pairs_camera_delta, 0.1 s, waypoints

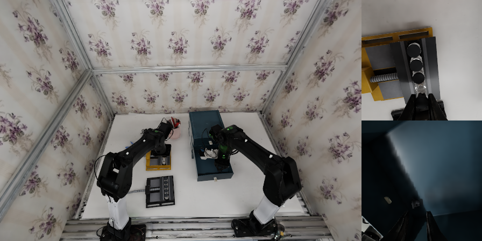R 198 235 827, -3 75 66, 30 -62 72, 24. L -98 197 927, 7 52 85, 99 5 -11, 15. Camera 904, -2 -66 -75

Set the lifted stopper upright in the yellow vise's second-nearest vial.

R: position x=+6 y=+10 z=-2 rotation rx=-2.5 ry=+1.4 rz=-1.4 grip=+1 | L: position x=+0 y=+1 z=-1 rotation rx=-0.4 ry=-0.2 rz=+0.3 grip=-14
